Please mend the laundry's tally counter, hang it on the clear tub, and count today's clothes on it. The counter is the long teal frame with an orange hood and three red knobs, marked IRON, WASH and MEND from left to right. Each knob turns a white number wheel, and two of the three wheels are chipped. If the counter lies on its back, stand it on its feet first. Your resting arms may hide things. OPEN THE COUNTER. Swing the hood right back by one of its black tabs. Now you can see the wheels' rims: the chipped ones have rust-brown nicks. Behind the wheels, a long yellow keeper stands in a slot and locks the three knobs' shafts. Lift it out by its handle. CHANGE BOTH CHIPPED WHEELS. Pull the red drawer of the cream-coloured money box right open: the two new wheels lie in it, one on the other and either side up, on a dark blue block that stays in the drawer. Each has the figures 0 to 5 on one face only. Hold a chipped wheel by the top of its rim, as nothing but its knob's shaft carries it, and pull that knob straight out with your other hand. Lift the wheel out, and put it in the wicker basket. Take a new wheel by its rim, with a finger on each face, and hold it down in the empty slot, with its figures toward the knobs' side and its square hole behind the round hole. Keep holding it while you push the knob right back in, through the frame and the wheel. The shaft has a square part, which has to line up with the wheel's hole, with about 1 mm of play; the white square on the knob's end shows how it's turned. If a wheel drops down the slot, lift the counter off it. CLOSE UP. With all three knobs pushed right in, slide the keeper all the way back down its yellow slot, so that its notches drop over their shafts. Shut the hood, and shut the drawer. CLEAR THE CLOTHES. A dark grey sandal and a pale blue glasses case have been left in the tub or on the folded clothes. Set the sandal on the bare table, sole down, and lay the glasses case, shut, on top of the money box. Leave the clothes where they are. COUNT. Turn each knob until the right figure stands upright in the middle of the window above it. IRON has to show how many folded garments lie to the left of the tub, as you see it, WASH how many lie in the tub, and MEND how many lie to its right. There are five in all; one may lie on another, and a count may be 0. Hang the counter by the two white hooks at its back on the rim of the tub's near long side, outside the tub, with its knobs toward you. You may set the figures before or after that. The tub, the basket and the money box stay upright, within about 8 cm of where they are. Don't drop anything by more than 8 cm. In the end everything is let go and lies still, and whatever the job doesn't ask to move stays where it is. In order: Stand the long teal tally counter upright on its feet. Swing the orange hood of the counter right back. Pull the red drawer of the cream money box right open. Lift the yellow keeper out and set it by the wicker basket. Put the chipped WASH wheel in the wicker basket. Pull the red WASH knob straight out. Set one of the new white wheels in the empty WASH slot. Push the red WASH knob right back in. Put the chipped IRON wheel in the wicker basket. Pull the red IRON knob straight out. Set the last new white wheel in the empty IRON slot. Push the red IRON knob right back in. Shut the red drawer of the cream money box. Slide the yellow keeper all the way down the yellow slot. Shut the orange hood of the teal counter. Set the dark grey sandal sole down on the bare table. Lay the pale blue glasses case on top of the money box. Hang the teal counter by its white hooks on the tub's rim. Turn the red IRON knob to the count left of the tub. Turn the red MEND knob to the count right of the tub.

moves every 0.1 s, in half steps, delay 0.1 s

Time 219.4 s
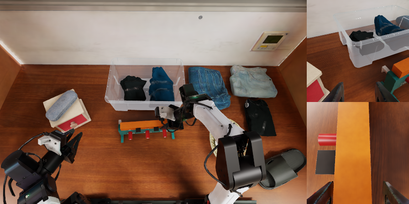C562 R511682321436576496493500600047 L432651302540526588591499459032

R503520486
R502516488
R502514488
R502514488
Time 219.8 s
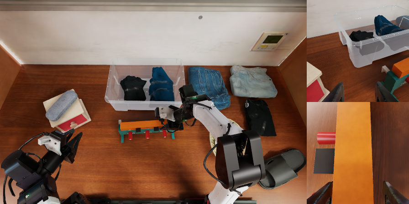C562 R511683321436576495493500600047 L432651302540526588591499459032

R502510490
R499504496
hold
hold
